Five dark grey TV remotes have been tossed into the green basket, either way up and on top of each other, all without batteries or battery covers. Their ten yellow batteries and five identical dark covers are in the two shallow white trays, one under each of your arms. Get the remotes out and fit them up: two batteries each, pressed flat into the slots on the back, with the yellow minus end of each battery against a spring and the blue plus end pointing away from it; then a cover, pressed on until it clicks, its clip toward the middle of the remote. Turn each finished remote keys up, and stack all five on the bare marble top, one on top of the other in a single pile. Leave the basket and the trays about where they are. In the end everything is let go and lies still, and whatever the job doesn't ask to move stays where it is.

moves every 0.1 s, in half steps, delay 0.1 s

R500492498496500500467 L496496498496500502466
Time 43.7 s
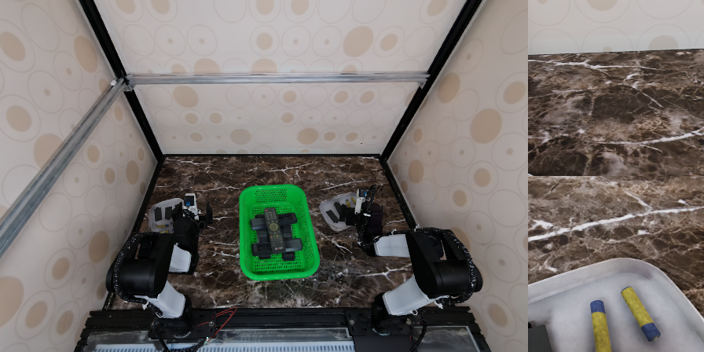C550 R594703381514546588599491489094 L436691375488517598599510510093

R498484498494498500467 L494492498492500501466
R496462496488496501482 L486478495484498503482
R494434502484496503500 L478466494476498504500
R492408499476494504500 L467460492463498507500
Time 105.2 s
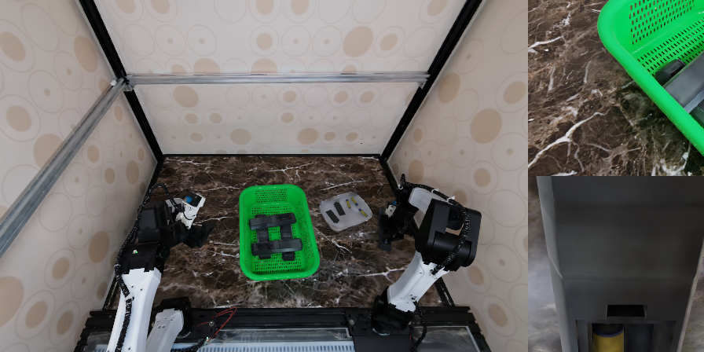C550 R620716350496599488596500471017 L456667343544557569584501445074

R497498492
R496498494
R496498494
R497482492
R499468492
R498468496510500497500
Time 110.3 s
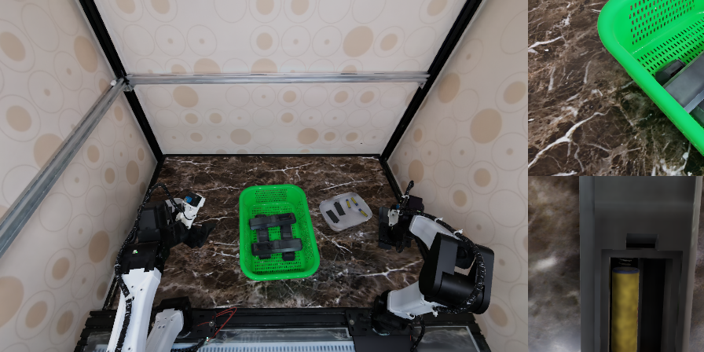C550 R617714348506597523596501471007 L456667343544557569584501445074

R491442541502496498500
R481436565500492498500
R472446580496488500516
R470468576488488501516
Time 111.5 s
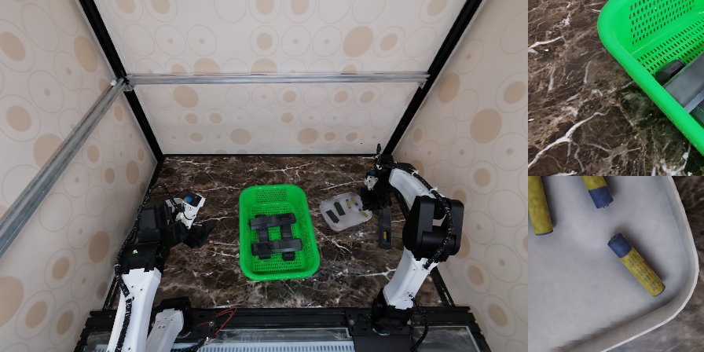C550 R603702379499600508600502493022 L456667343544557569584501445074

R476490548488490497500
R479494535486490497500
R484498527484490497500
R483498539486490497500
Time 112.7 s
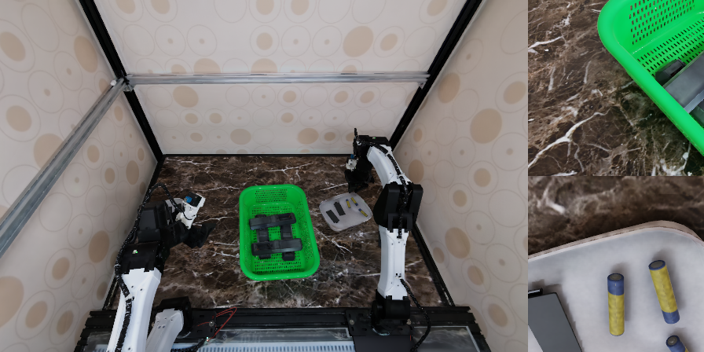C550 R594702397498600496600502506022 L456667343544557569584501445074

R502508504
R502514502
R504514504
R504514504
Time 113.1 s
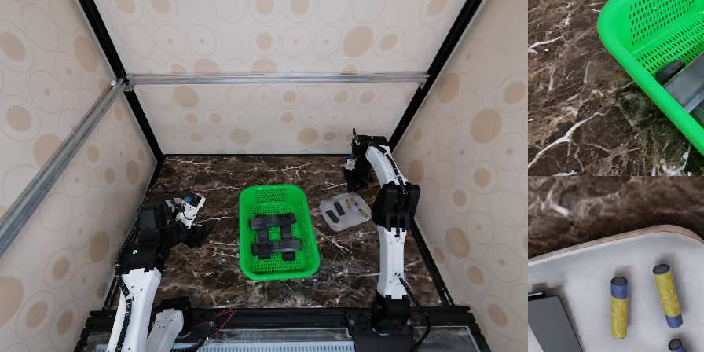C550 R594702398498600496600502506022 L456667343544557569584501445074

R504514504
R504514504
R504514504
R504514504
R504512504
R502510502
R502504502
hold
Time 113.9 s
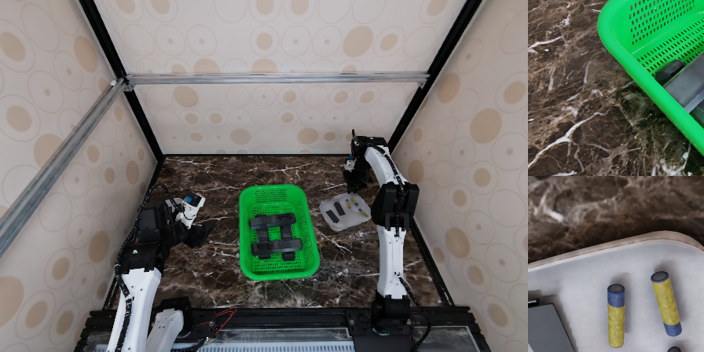C550 R594704398499600495600501507022 L456667343544557569584501445074

hold
hold
R500510500
R500522500
R502542500498500500500
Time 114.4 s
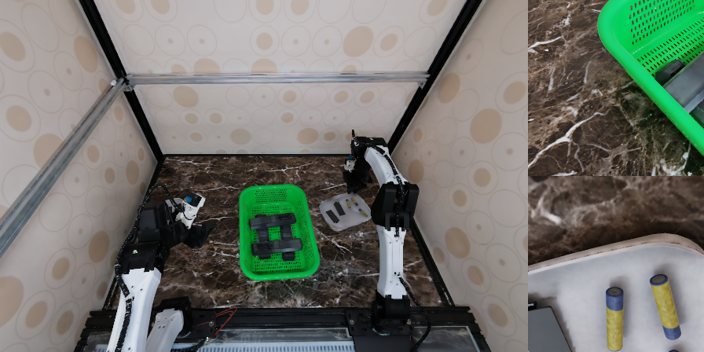C550 R594706397499600494600501507022 L456667343544557569584501445074

R504542504
R503540508
R503540508502500498500
R503532508
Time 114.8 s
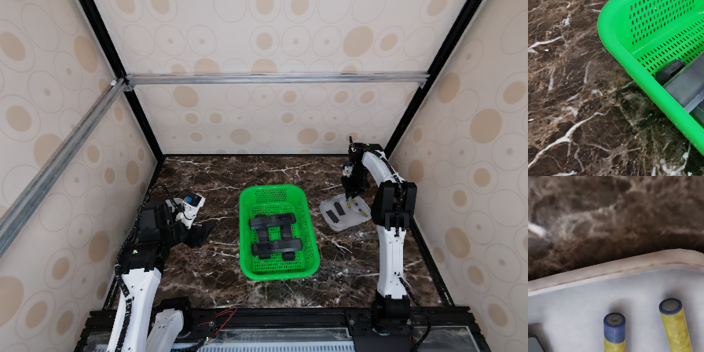C550 R594714397500600492600501507022 L456667343544557569584501445074

R503524510502500500500
R502522504
R502520502
R502518500498500500500
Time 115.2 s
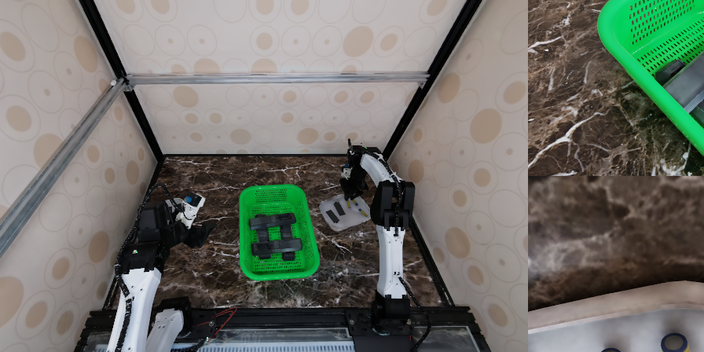C550 R594717398500600493600501507022 L456667343544557569584501445074

R502518498
R502518498496500500500
R502516498
R502512498
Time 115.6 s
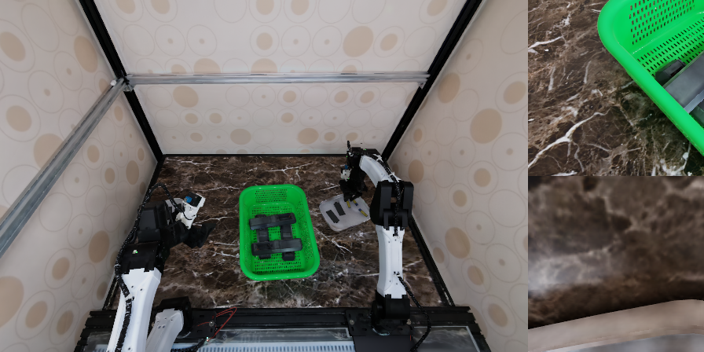C550 R594720398500600492600501507022 L456667343544557569584501445074

hold
R502496502
R502496502
R502496502
R502496502
R502496502
R502496502
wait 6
R500498502500500500479
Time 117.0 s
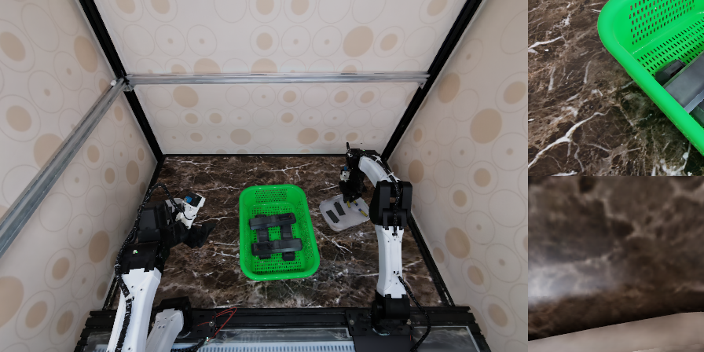C550 R594721398500600491600501508022 L456667343544557569584501445074

R500498500500500500479
R500500498498500500492
R500504496498500500492
R500504496498500500492
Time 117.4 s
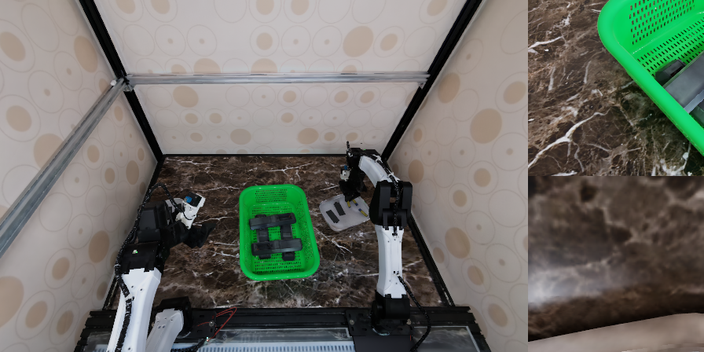C550 R594720398500600492600500508010 L456667343544557569584501445074

R500504496
R500504496
R500504496
R500504496
R500504496
R500504496
R498504496
R500502496
R500502496
R500502496
R500502496
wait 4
R500488500
R500476500
R500470500
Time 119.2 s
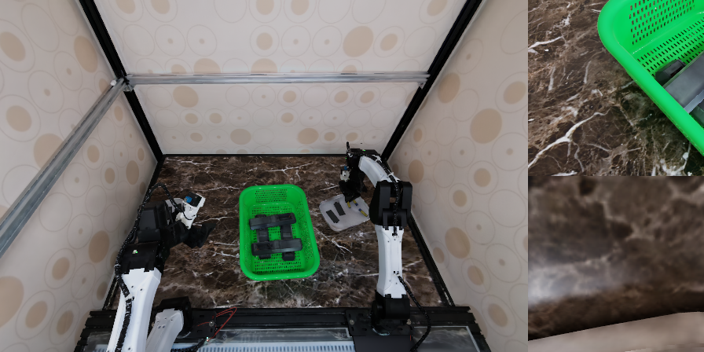C550 R594720397500600490600501508010 L456667343544557569584501445074

R500466506
R502456506506502500492
R504448504506502500492
R517440487512508501492
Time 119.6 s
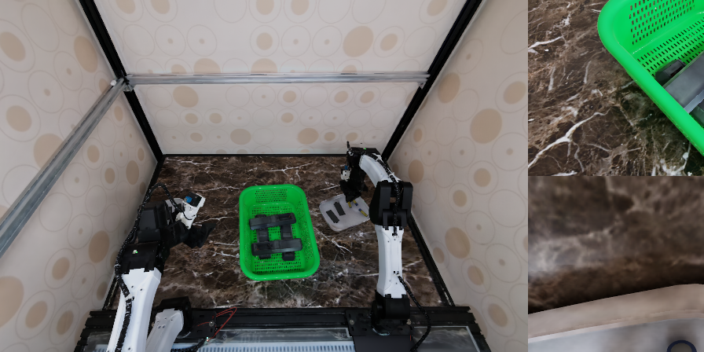C550 R594718396500599488600501508010 L456667343544557569584501445074

R528426474518512501492
R543422459528518500492
R557420466540522499492
R556430480544522499492
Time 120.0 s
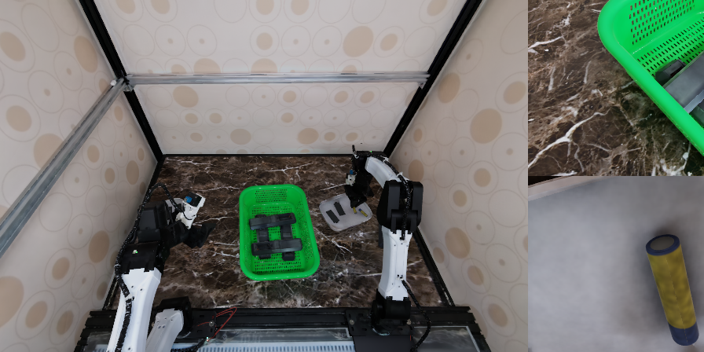C550 R599713384500599488600501502010 L456667343544557569584501445074

R555444488546524497492
R555454488546524497492
R556456478546524495492
R560450478548524496492
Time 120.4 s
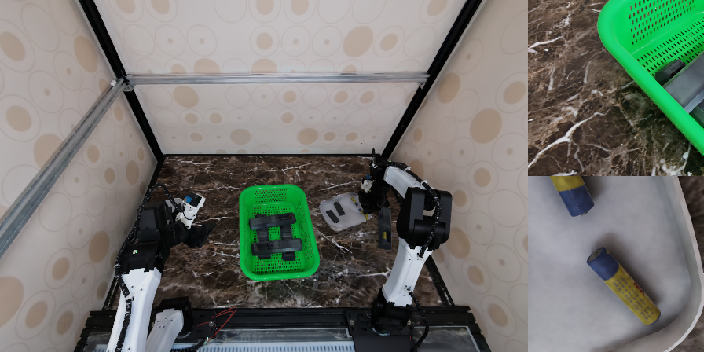C550 R608710373500600499600500491010 L456667343544557569584501445074

R562446480549524494492
R559448484549524492492
R542456503540516495492
R538464507536514495492
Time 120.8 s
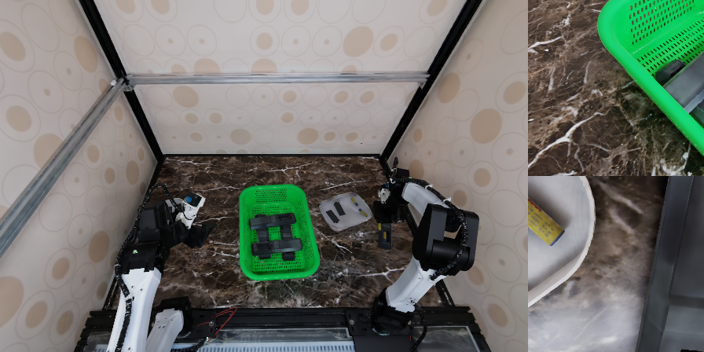C550 R616707363504599513598499479010 L456667343544557569584501445074

R535468509534512495492
R536474499532512494492
R534468500532510494492
R527470512531508494492
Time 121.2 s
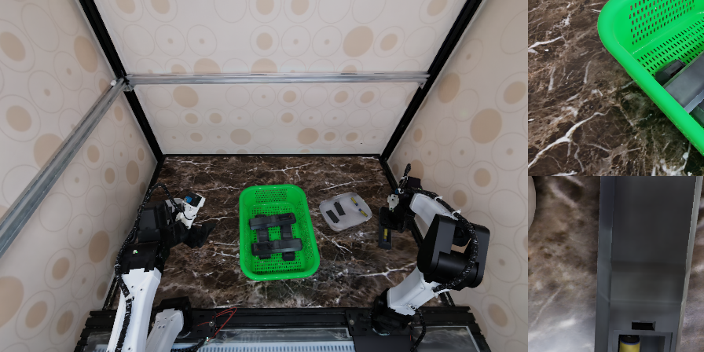C550 R621708358507598519596498473010 L456667343544557569584501445074

R523474520529506494492
R518478521527504494492
R518478521526502496492
R516474521524502496492
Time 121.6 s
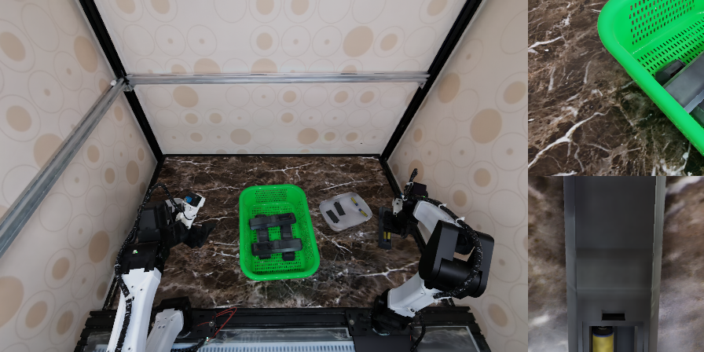C550 R623709356509597522595498470010 L456667343544557569584501445074

R516474527524502496492
R512478531522500496492
R510480531520500495492
R508476529520500495492
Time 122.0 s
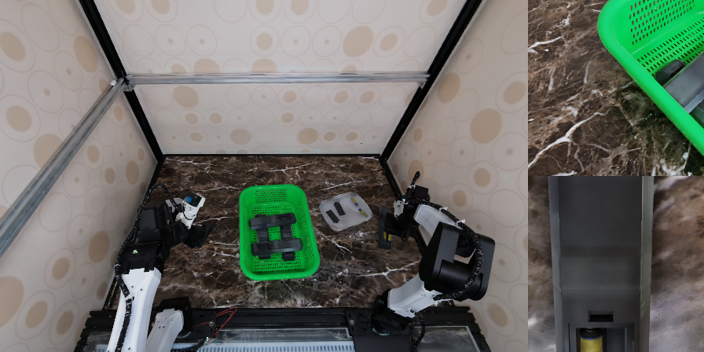C550 R624710356509597524595499469010 L456667343544557569584501445074

R508474529518500495492
R508472529518500497492
R508470529518500497492
R508470529518500497492
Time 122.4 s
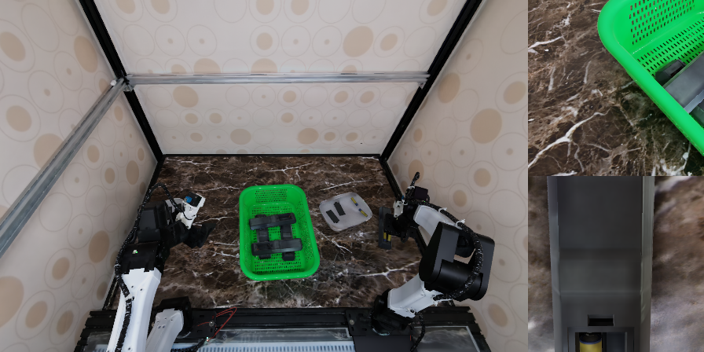C550 R624711356509597524595499469010 L456667343544557569584501445074

R508470529518500497492
R508472525516500497492
R507478519512500497492
R505486512508500499492
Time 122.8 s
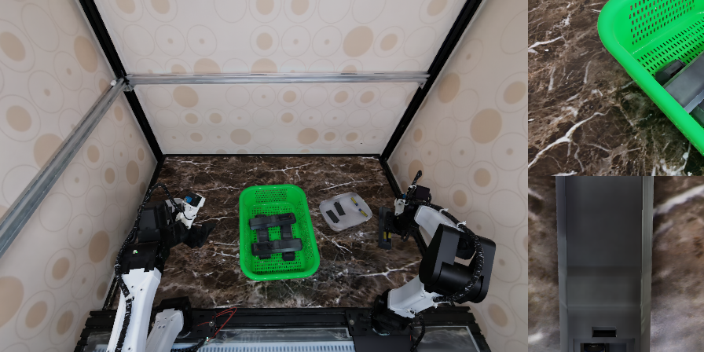C550 R624708359510595531595500469010 L456667343544557569584501445074

R503494508
R502498504
hold
hold
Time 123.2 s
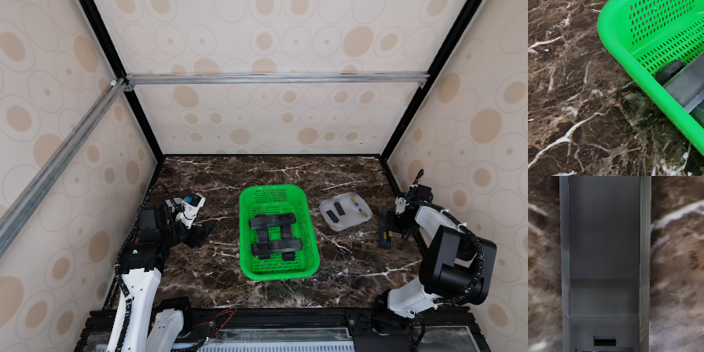C550 R625707360510594532595500469010 L456667343544557569584501445074

hold
R502504502
R502508502498500500492
R502512502
R502516502494502502492
R502526500492502501492
R500534500490502503492
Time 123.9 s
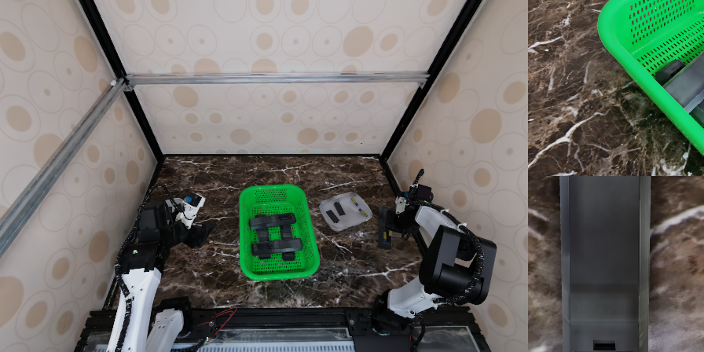C550 R625708360510594532595500469010 L456667343544557569584501445074

R500532498490500503492
R500530496492500501492
R500526498492500501492
R502526498492502501492
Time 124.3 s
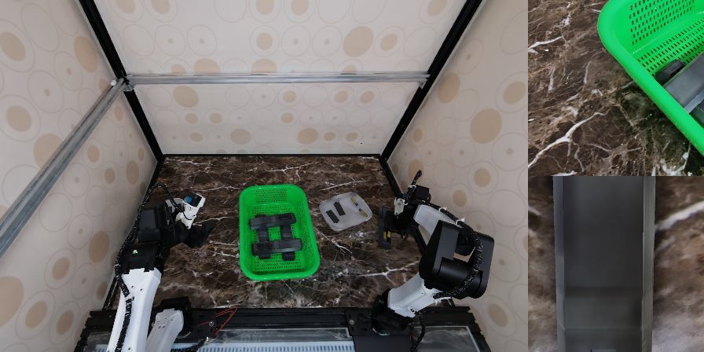C550 R625711360509595530595500469010 L456667343544557569584501445074

R501528492490502503492
R499524488490502503492
R499518488492502503492
R499516486490500503492
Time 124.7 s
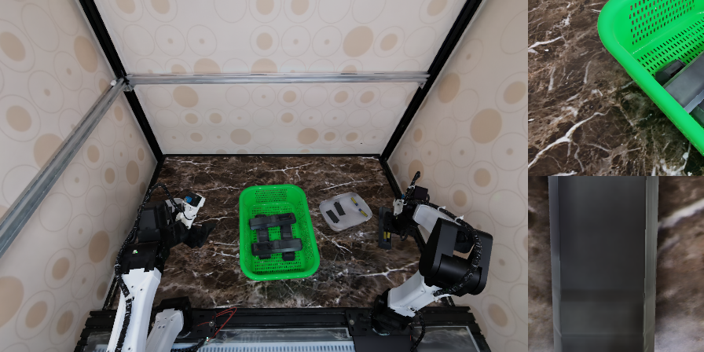C550 R625712360509595528595500469010 L456667343544557569584501445074

R499516486490500503492
R497516486490500503492
R497516488492500503492
R497516488492500503492
R497516488492500503492
R495516488492500503492
R495516488492500503492
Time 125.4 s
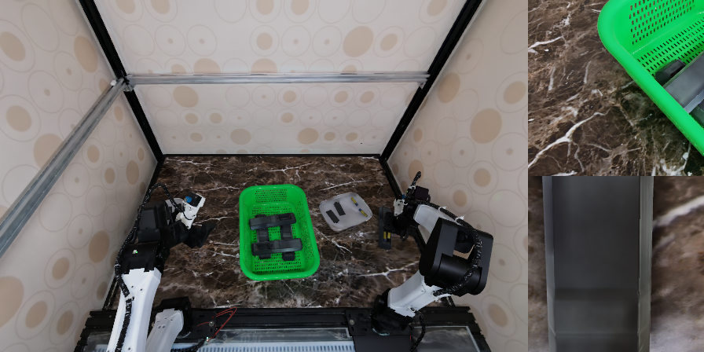C550 R625713359508596527595500469010 L456667343544557569584501445074

R497512492494500502492
R498506494
hold
hold
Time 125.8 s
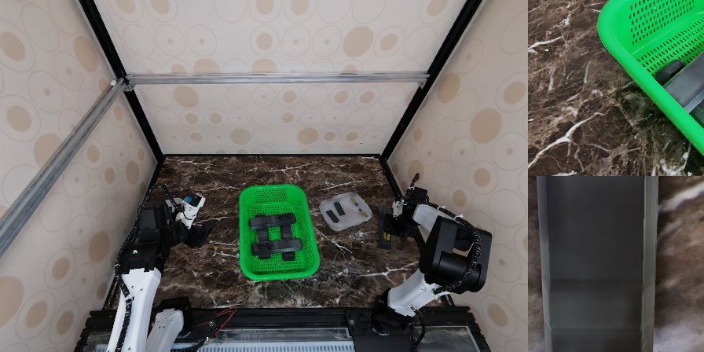C550 R625714358507597525595501469010 L456667343544557569584501445074

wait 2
R500500500500502500514
R500500500500502500508
R500500500500500500505
hold
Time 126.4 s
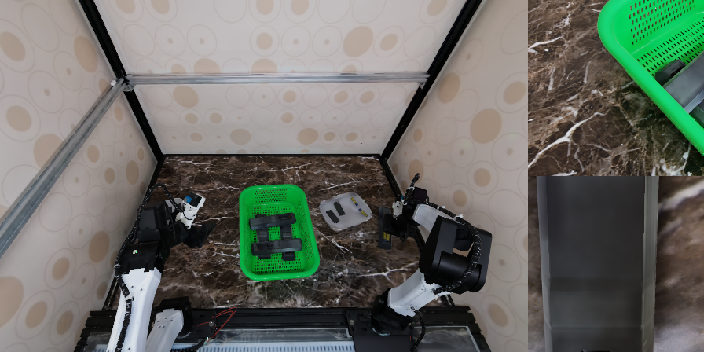C550 R625714358507597525595501469017 L456667343544557569584501445074

hold
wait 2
R500484500
R500466500
R500466502486500505500
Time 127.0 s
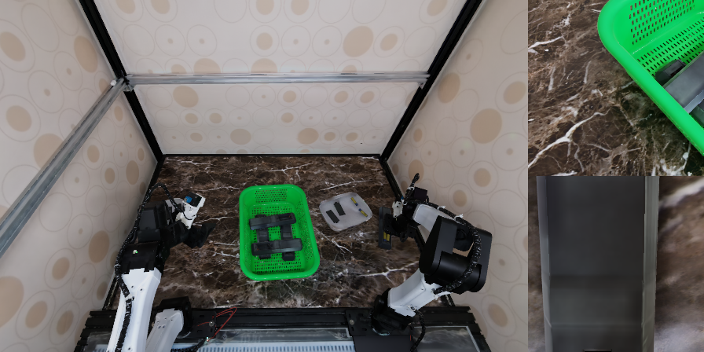C550 R624714358507597523595501469017 L456667343544557569584501445074

R502470504473500508500
R500484502463500511500
R493504485451500516500
R488510471445502518500
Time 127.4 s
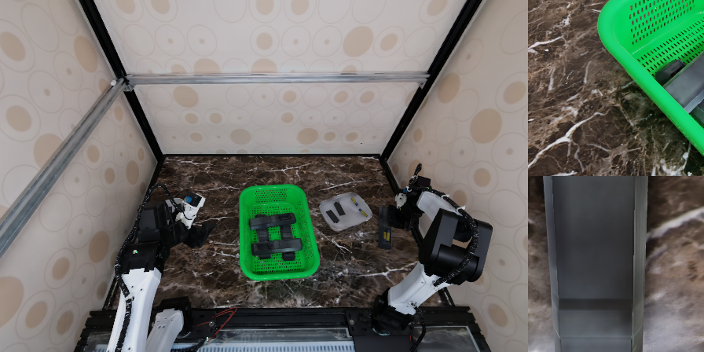C550 R627709362503599513595501469017 L456667343544557569584501445074

R486504469445502518500
R484498469445500516500
R482496467443500516500
R480500466455500513500
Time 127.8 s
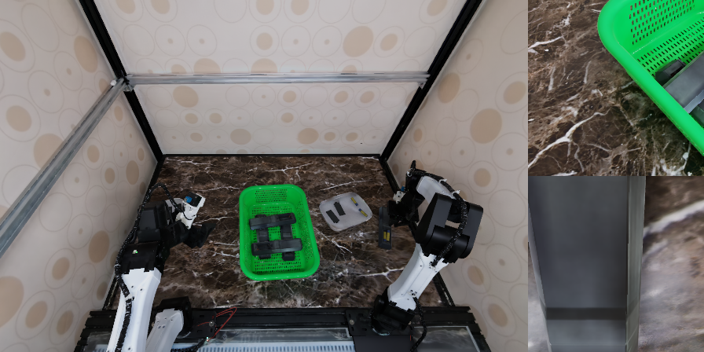C550 R628710363496599490595501468017 L456667343544557569584501445074

R481504464467500510500
R481508462475500506492
R486512473482500505492
R489520481486500505500
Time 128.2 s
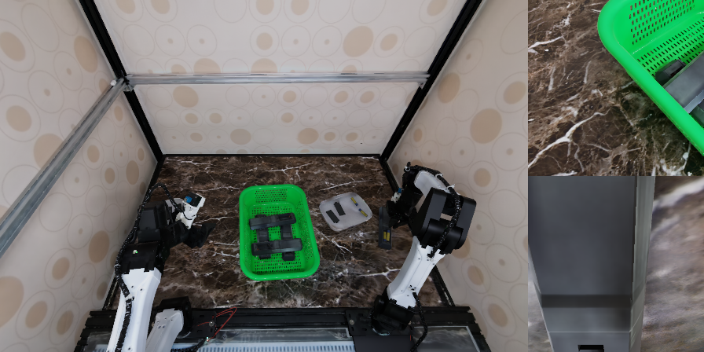C550 R626711361492598480595501468007 L456667343544557569584501445074

R491522485486500503500
R491518487488500503500
R493514489490500503500
R491518487490500503500
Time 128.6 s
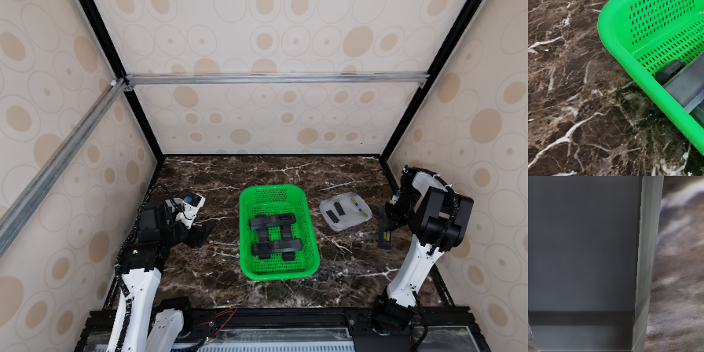C550 R626714360491597476595501468007 L456667343544557569584501445074

R489522483488500503500
R488530477486500505500
R484538469481500507500
R481544460477500508500
R477552452473500510500
R476550446471500510500
R472546438467500512500
R471546432465500513500
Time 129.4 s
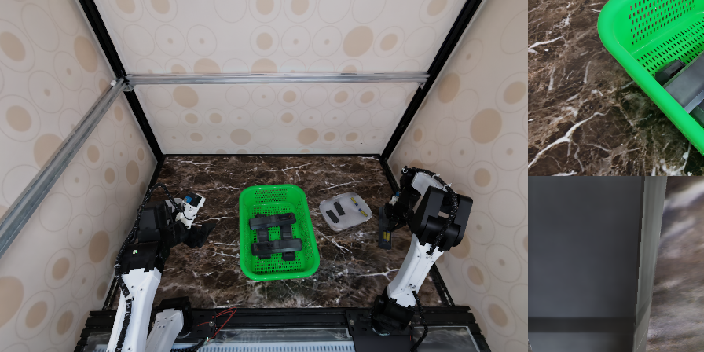C550 R626715358490596474595501468007 L456667343544557569584501445074

R473532436467500512500
R472530438467500512500
R472530438467500512500
R474530440469500512500
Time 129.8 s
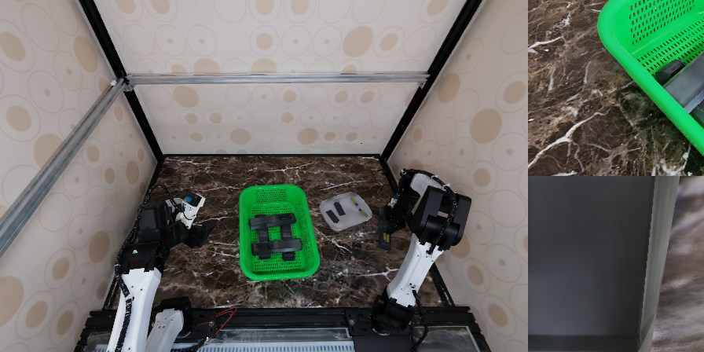C550 R625716357489595472595502468007 L456667343544557569584501445074

R476530442471500510500
R484522469484500505500
R494512496496500502500
R498494504500500498500
R501476512506500496500
R501470510510500495500
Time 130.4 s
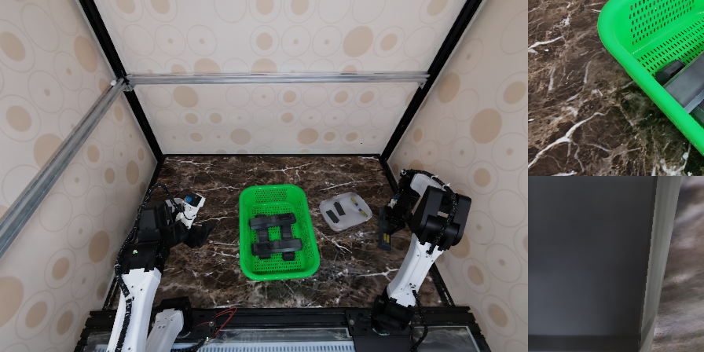C550 R625716358489595472595501468007 L456667343544557569584501445074

R499464508512500495500
R494456498519500493500
R489450489523500492500
R485456481523500492500
